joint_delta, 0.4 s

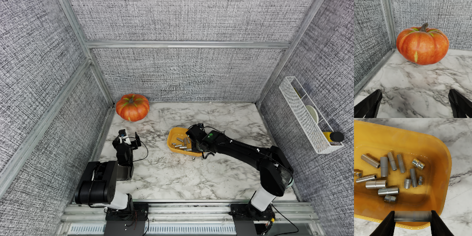R joints 46 100 74 -44 18 42, 311 -63 103, 46 0 -89, 0 -100 0, 45. L joints 2 87 14 63 -12 -2, 366 350 124, 96 23 -18, 23 -97 0, 92. Camera -109 66 872, 63 0 -78, 0 -100 0

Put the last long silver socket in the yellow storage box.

R461611581516553579455
